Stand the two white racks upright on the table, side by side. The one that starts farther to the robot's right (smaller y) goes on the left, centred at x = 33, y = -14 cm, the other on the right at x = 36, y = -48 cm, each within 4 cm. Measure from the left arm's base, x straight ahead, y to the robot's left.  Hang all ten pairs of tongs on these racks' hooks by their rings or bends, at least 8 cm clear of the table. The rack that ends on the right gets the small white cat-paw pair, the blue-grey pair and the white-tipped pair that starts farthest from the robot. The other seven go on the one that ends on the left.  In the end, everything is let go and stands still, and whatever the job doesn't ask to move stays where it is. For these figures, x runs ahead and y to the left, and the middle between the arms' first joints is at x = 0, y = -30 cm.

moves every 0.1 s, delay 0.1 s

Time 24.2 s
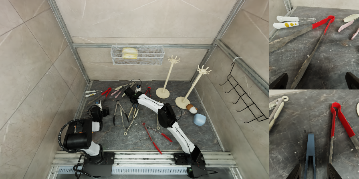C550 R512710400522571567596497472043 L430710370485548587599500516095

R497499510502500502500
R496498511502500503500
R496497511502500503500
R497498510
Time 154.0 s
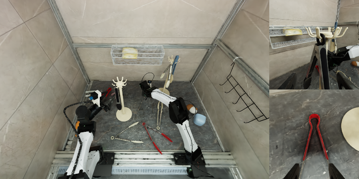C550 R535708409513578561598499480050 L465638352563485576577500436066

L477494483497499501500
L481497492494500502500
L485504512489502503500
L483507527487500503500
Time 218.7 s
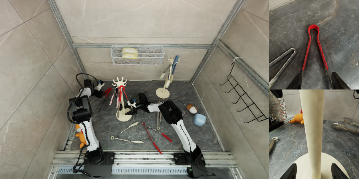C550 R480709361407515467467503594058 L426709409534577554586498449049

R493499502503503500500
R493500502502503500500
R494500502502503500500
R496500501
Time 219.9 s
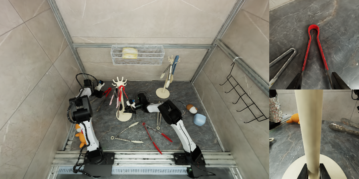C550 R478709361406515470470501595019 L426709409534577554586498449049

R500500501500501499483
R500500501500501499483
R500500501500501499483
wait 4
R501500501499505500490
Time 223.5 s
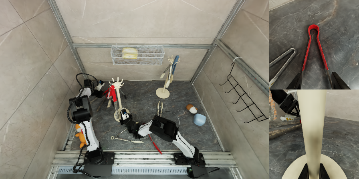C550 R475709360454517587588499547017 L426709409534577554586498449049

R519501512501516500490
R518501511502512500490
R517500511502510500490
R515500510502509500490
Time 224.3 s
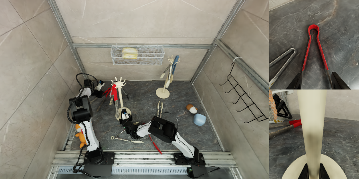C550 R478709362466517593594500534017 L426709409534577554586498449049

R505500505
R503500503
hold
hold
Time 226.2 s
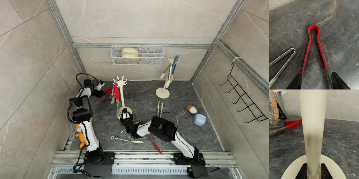C550 R480709364471516594595497530036 L426709409534577554586498449049

R496500496499498503500
R496500495499498504500
R496500495499498504500
R496499496499499504500
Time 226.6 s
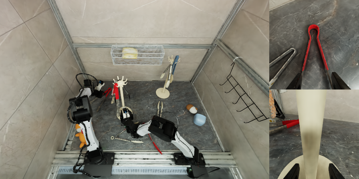C550 R481709365471516594595495530050 L426709409534577554586498449049

R496498498499499503500
R497498498
R497498498
R497498499
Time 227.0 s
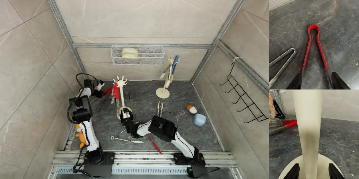C550 R481709364471516594595498530050 L426709409534577554586498449049

R498498499
R498498499
R498498499
R499498499
R499498500
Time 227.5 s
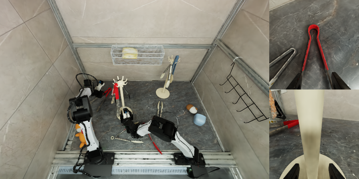C550 R480709364470517594595498531050 L426709409534577554586498449049

R500498501
R500498501
R500498501
R500498501
R500498501
R500498501
R499498501
R500498501
R500498501
R500498501
R500498501
R500498501
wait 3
R504497487
R508495473
R514493461
R516490454
R517489459501502503500
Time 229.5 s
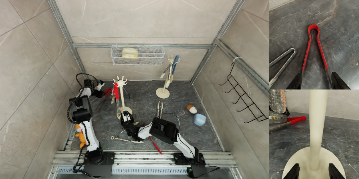C550 R482709356468518593594496533050 L426709409534577554586498449049

R521488474500502500500
R524489486498501496500
R526489492497499493500
R526492492495497490500
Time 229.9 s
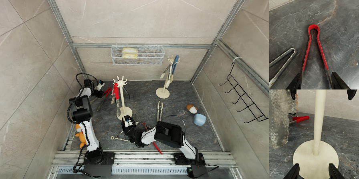C550 R485705346466519592593495536050 L426709409534577554586498449049

R525499491492495488500
R524505490490493486500
R530510487487492486500
R537514484484491485500
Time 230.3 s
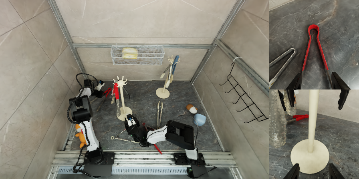C550 R491699343462527589591490541050 L426709409534577554586498449049

R544517480482492486500
R546519478480492487500
R543521479481493488500
R544525478481494489500
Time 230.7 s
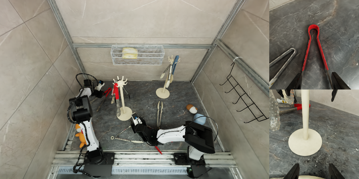C550 R502697338458542580586489550050 L426709409534577554586498449049

R546527476482495489500
R548528474481495489500
R548526474482495490500
R548525474482496491500
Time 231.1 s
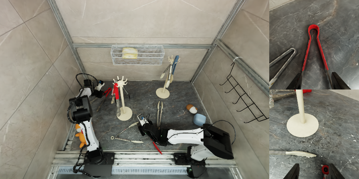C550 R515699332457556570582492557050 L426709409534577554586498449049

R546526474483496491500
R536525479486497491500
R531524481487498492500
R528523482488498492500
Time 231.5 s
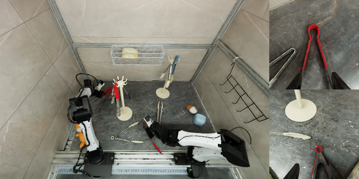C550 R525701326456566561579496561050 L426709409534577554586498449049

R529522483489499493500
R526519486491499494500
R523519488492500494500
R520518489493500494500
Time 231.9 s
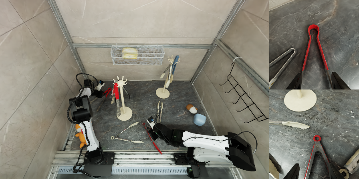C550 R531702323457571555578499563050 L426709409534577554586498449049

R518517490494500494500
R518517491494500495500
R518516492494500495500
R517516492494500495500
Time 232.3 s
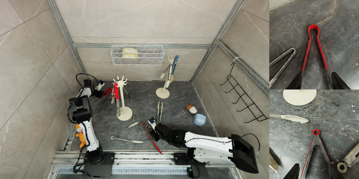C550 R534704321457574552577500564050 L426709409534577554586498449049

R514514493495500496500
R512514494496500496500
R510514495497501496500
R509514496498501496500
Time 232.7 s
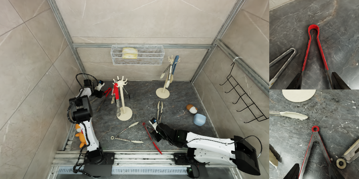C550 R536704320457575550577501564050 L426709409534577554586498449049

R509513497498501496500
R509513497498501496500
R507510498498501497500
R504506499
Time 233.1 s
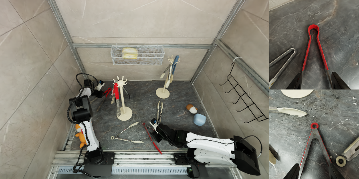C550 R537706319459577549577500564050 L426709409534577554586498449049

R503504500
R502503500
R501502500
hold
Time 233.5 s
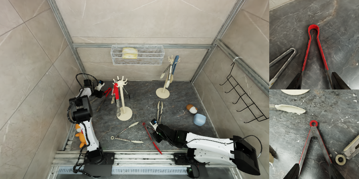C550 R538707319460578549577500563050 L426709409534577554586498449049

hold
hold
hold
R496511506501497500530
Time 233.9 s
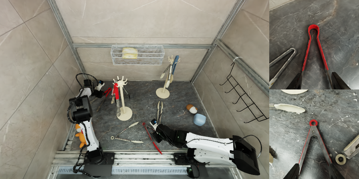C550 R538707319460578548577500563050 L426709409534577554586498449049

R493520511501496500530
R491519511501495500516
R485513511502494503500
R480506511504494506500
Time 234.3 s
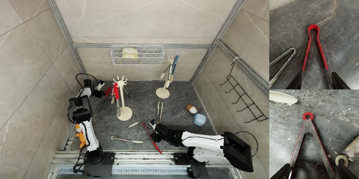C550 R539715321464581546578498563079 L426709409534577554586498449049

R481507511503495505500
R484506508503496504500
R489507506502496502500
R490504506503497503500
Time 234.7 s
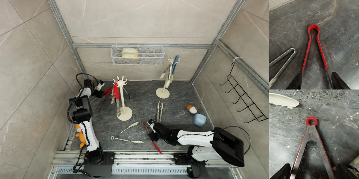C550 R536719323462580546576499565079 L426709409534577554586498449049

R490503506503497503500
R490503505502497503500
R491504505502497502500
R491503505502497502500
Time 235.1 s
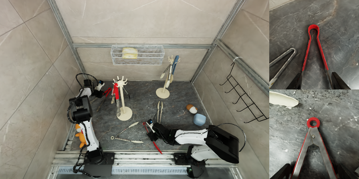C550 R534722325461580546576499565079 L426709409534577554586498449049

R492501504502497502500
R495500502501497501500
R497500500
R497500500
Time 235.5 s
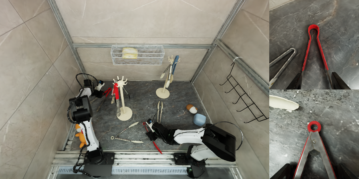C550 R533722326459578547576500565079 L426709409534577554586498449049

R497500500
R497500500
R497500499
R498500499
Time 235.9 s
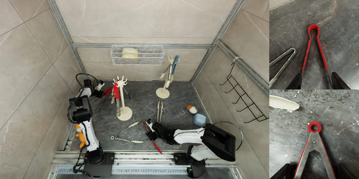C550 R533722326459578547575500566079 L426709409534577554586498449049

hold
R499500500500500500460
R499500500500500500460
R500500500500500500460
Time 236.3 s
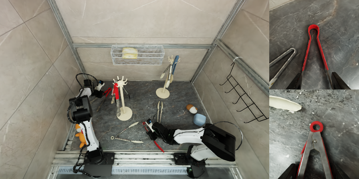C550 R532722326458578547574500567052 L426709409534577554586498449049

R501500500500501499460
R501500499500501499461
R501500499500501499461
R502500501500501499461
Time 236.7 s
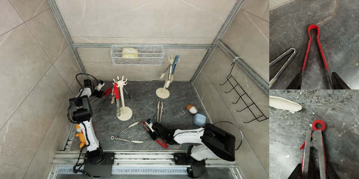C550 R532722326458578547574500567040 L426709409534577554586498449049

R502500501
R502500501
R504486497
R507472494
R504453493503501502490
R495437497508501505490
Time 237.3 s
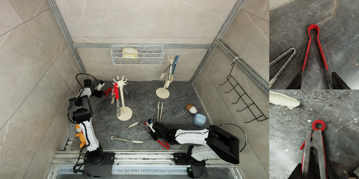C550 R535719324461580546575498567040 L426709409534577554586498449049

R479432504512502507490
R470434511514503507490
R464437514515504508490
R461436516516505509490
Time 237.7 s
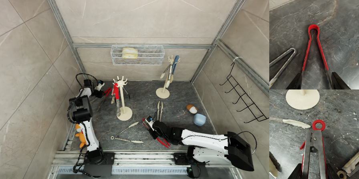C550 R528700324457573553574495567040 L426709409534577554586498449049

R460433515517505511490
R460429514517506513490
R462425511517506514490
R463423509517506515490
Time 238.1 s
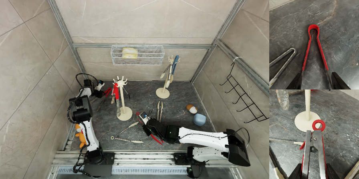C550 R516683327454562563575490565040 L426709409534577554586498449049

R466421505517507516490
R470420502517508516490
R473418499516508516490
R476416498516509517490
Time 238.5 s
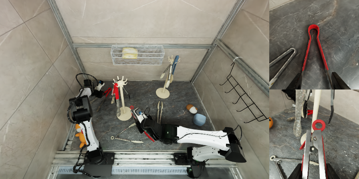C550 R505663327450547573578488561040 L426709409534577554586498449049

R479416499515511517490
R481417499515512517490
R482422507514515516490
R483427515512517516490
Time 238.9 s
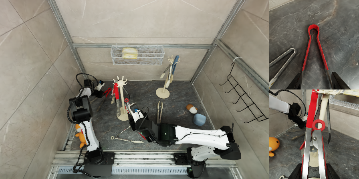C550 R496641325451530582584491554040 L426709409534577554586498449049

R488448520509515514490
R494469520506510510490
R500483517504506508490
R499483516503505508490
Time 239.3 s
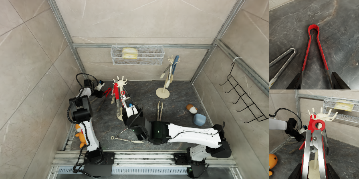C550 R490631329458522588589492544040 L426709409534577554586498449049

R498481515503504510490
R497480513503503510490
R497479512503502511490
R496478512503502511490
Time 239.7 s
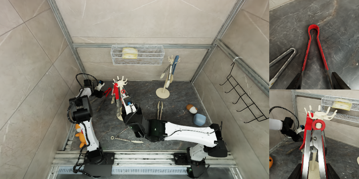C550 R490633332462522590591491541040 L426709409534577554586498449049

R495477510503501511490
R496477507503501511490
R497477505503500510490
R497476504503500510490
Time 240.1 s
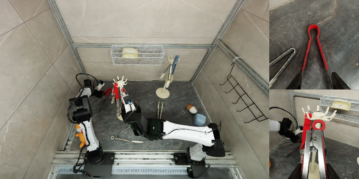C550 R489634334463522590591492540040 L426709409534577554586498449049

R498477503503500510490
R498477503503500510490
R498477503503500510490
R498479503503500509490
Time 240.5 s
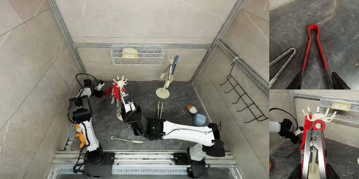C550 R489633335463520590592493540040 L426709409534577554586498449049

R499483502502500508490
R499489501501499505490
R500494500
R501496499
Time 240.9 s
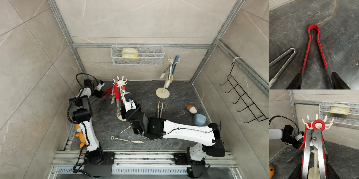C550 R489629336462516591592498539040 L426709409534577554586498449049

R501498499
R501498499
R501498499
R501498499
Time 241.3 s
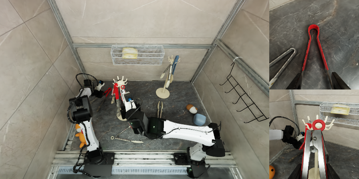C550 R488628336461516591592498540040 L426709409534577554586498449049

R502498499
R502498500
R502498499
R502498500
hold
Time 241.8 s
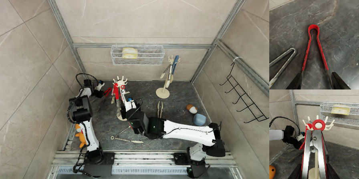C550 R488628335461516591592499540040 L426709409534577554586498449049

hold
hold
hold
hold
R500501501
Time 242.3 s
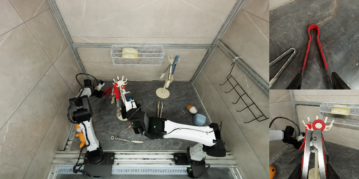C550 R489628335461516591592499540040 L426709409534577554586498449049

R500502502
R499503505500501500490
R498504507
R497505507
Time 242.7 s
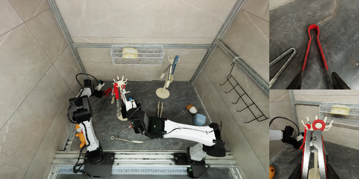C550 R489628336461516591592498540040 L426709409534577554586498449049

R496506507500501500490
R494507508
R493508506
R492508506
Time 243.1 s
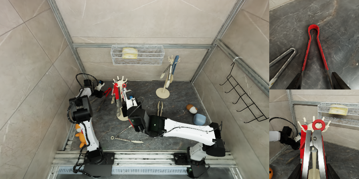C550 R490628338462516591592499538040 L426709409534577554586498449049

R491509504
R491510503
R491510503
R491510502
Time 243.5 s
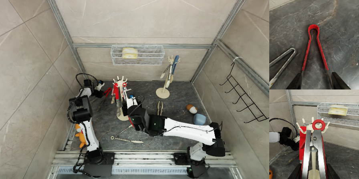C550 R490627339462516591592499538040 L426709409534577554586498449049

R491511502
R491511502
R492510502
R495507501
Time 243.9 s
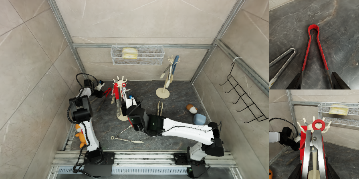C550 R489629340462516591592499538040 L426709409534577554586498449049

R498503500
hold
hold
hold
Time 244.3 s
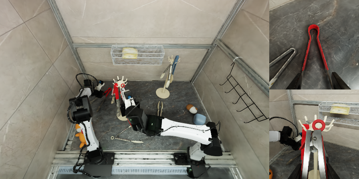C550 R488630340462516591592499539040 L426709409534577554586498449049

hold
R501503500
R501504501
R500505501
R500506502
R500506502
R499508503
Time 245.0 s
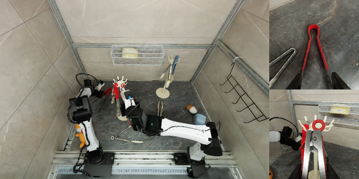C550 R488630340462515591592499538040 L426709409534577554586498449049

R499509503
R498510503
R498510502
R498511502
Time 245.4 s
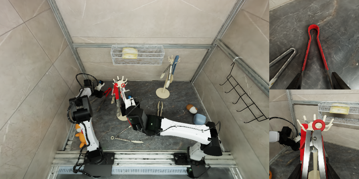C550 R488631341462515591592499538040 L426709409534577554586498449049

R498511502
R498512503
R497511503
R497511503
